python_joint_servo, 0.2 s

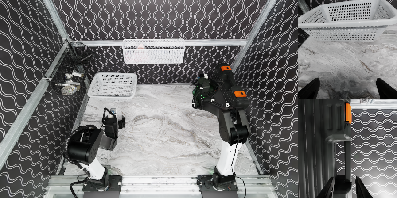R joints 10 115 77 40 76 -90, 496 -385 267, 41 -91 0, -2 -1 100, 37. L joints -12 95 19 54 -18 -1, 379 286 78, 92 14 -38, 11 -99 -11, 93. Camera -127 54 904, 62 0 -78, 0 -100 -1
right.servo_j([0.172, 1.999, 1.335, 0.703, 1.318, -1.579])
right.gripper.move(0.037)
left.servo_j([-0.204, 1.662, 0.335, 0.936, -0.308, -0.011])
left.gripper.move(0.093)

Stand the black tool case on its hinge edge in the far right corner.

right.servo_j([0.202, 1.928, 1.286, 0.678, 1.279, -1.615])
